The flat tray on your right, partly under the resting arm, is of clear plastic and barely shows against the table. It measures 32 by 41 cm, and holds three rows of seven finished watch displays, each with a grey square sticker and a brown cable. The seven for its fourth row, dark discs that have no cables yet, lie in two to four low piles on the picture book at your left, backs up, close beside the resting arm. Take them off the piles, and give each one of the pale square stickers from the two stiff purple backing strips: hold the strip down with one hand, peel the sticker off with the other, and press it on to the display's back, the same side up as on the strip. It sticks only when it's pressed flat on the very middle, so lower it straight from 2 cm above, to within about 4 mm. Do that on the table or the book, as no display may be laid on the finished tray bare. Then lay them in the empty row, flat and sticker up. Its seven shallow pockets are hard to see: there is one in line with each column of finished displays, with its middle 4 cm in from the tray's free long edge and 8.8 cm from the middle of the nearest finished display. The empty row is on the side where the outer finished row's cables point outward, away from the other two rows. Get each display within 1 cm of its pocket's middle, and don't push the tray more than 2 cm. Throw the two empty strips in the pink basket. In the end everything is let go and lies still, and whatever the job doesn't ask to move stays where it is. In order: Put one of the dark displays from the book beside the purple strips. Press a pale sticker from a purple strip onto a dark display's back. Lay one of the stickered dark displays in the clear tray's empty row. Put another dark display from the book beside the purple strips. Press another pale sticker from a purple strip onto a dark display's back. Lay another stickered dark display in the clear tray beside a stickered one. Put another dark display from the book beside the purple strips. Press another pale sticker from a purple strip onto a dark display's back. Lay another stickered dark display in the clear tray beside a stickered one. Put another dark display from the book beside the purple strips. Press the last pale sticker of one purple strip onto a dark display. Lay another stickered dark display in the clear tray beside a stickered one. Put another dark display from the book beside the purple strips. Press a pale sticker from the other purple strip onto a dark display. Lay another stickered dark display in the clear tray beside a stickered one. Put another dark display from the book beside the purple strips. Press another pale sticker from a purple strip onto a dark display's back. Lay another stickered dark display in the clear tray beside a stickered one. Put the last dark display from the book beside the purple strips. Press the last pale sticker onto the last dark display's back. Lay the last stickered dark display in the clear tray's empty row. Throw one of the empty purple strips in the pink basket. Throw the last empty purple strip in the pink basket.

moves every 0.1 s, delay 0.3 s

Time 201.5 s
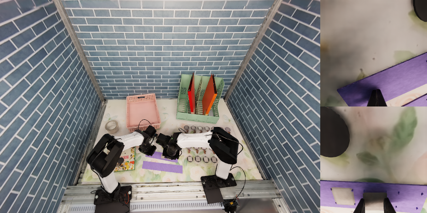C549 R517720330495600502599505484023 L487721337523597498587479455000

R504491498 L495505494497500503500
R499490501 L496505494497500502500
R497490501 L496505495498500502500
R495490502 L496505495498500502500
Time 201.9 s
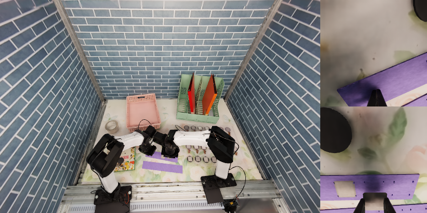C549 R518717329503600500599497485023 L487721337523597498587479455000

R495491502501500503500 L495505494498500503500
R496493502501500503500 L495505494498500503500
R498494501 L495505494498500503500
R498495501 L495505494497500503500
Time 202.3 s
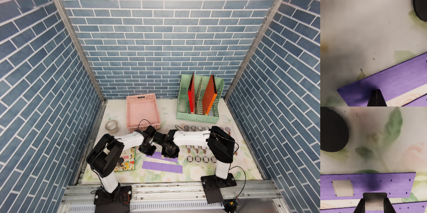C549 R518716329504600500599496485023 L487721337523597498587479455000

R499497500 L495505494497500502500
L496505494497500502500
L496505494498500503500
L495505495498500503500
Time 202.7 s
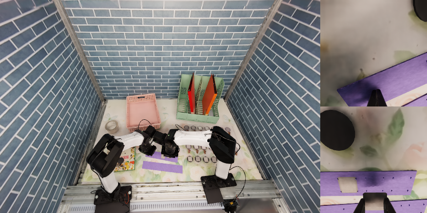C549 R517715330502600501599498485023 L487721337523597498587479455000

L497499495498500503500
L498492496497500502500
L499485497498500502500
L499478498
L496470500500501502500
L492462503503501501500
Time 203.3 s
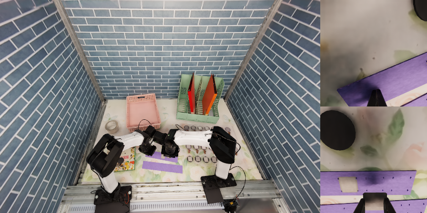C549 R517715330502600501599498485023 L487721336522597497587479455000

R498499508500498500500 L480465502505503502540
R495496517 L468472498505504503540
R492495522500496500500 L460482496504505504532
R491496532499494499500 L456489491503506505511
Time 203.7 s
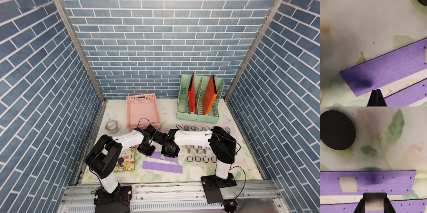C549 R517715330502600501599498485023 L485716334519598494587480455008

R493502536498492496500 L455491489503507506506
R494503538497491495500 L458490491504508505500
R497507531497491496500 L458490492504508505500
R499511523497492496500 L457491492504508506500
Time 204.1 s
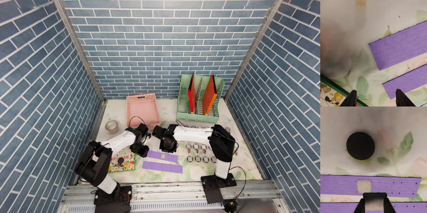C549 R513710338498600503599502487023 L472713332515599495587484453048

R501514517497493496500 L457491492504508506500
R501514510497494496500 L459492492504509506500
R502512506497496497500 L463492493504508505500
R502510502498497497500 L469493494503508505500
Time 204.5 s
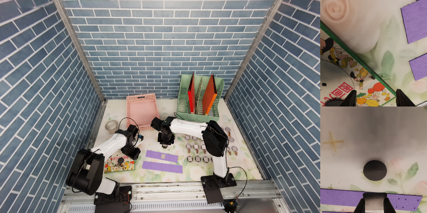C549 R510709348499600503600502493023 L458712329510599496585489449049

R502510502498498497500 L475493495503507504500
R501510502498499497500 L480494497502507503500
R501510502498499497500 L483495498503506503500
R502509501 L487496499503505502500
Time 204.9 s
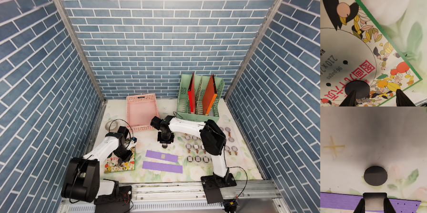C549 R510710350500600502600501496023 L447712326505600497583494445049

R503505501 L489497499503504502500
R502501501 L490497501503503502500
L490497503504502502500
L491496504504502501500
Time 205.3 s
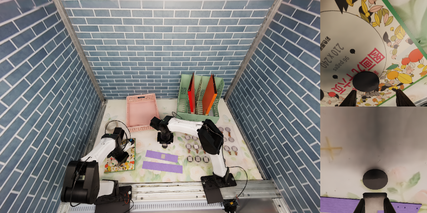C549 R510713350502600501600498497023 L442712324503600497581496442049

L492496504504502501500
L495495505504501501500
L497494505504501501500
L498493506504501501500
